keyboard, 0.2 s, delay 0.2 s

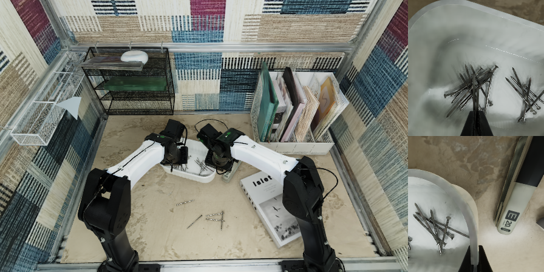R 55 787 475, -4 96 27, 94 13 -32, 5. L -99 783 499, 13 92 36, 99 -12 -6, 5. Camera 886, 0 78 62, 100 0 0

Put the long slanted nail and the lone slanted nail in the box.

R> x5 L> a4 r16 s12 k1 e2 z13
